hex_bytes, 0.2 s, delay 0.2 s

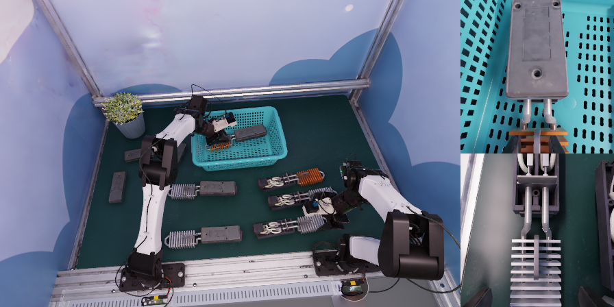R 260 875 344, -52 85 -8, -17 -1 98, 74. L -46 890 700, 64 74 19, 25 3 -97, 25. Camera 936, -2 82 57, 100 3 0

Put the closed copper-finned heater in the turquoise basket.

8008008008008008002D88198097DC8037F5801B7D
